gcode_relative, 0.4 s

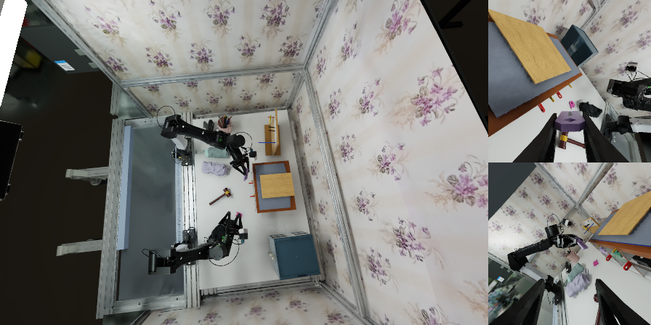R 298 -152 262, 38 92 8, 64 -19 -75, 67. L 383 72 232, 37 -85 -37, -56 -52 64, 33. Camera 352 -168 1279, 3 27 -96, 99 -11 0

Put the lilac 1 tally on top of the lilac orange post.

T1 G91 G1 X0.0 Y0.0 Z0.0 A0.0 B0.0 C0.0 S67.9
T2 G91 G1 X-12.9 Y-40.0 Z10.7 A-9.4 B-0.5 C-6.4 S21.6
